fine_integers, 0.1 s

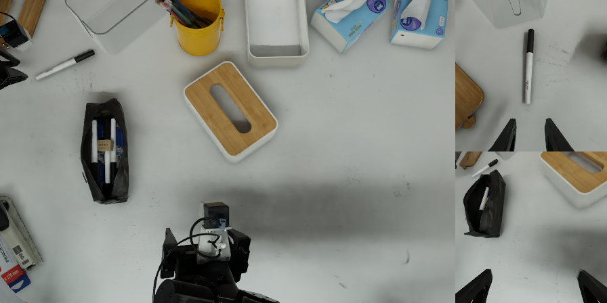R 189 42 125, 68 28 -68, 11 -95 -28, 88. L 498 393 81, 31 -41 -86, -87 -49 -8, 28. Camera 153 6 868, 23 -2 -97, 0 -100 2
18904,4176,12526,-26291,84,-10627,8808,49825,39265,8103,24429,-14602,7301,2803

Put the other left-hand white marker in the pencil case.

18880,4189,12528,-26285,66,-10599,8866,51015,39041,8643,23382,-15083,8612,2842
